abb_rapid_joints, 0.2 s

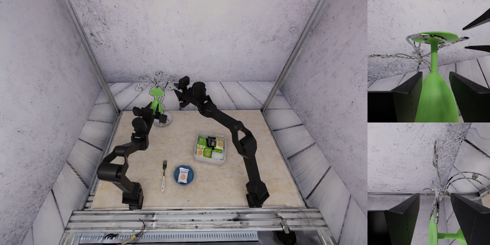R joints 35 125 114 10 -9 90, 524 101 338, 71 70 0, 0 -1 -100, 40. L joints -8 87 38 62 6 9, 438 220 286, 94 -25 23, -21 -96 -17, 35. Camera -216 62 878, 66 -1 -75, -1 -100 0
T_ROB_R: MoveAbsJ [35.2,125.0,114.4,10.4,-9.5,89.6], vmax, fine, tool0;
T_ROB_R: g_MoveTo 40.2;
T_ROB_L: MoveAbsJ [-8.4,86.5,38.4,61.6,6.0,8.9], vmax, fine, tool0;
T_ROB_L: g_MoveTo 34.8;

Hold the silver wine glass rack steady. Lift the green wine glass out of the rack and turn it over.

T_ROB_R: MoveAbsJ [35.5,127.5,118.7,8.8,-9.2,89.6], vmax, fine, tool0;
T_ROB_R: g_MoveTo 0.0;
T_ROB_L: MoveAbsJ [-8.9,90.1,43.3,60.5,5.4,8.8], vmax, fine, tool0;
T_ROB_L: g_MoveTo 34.1;
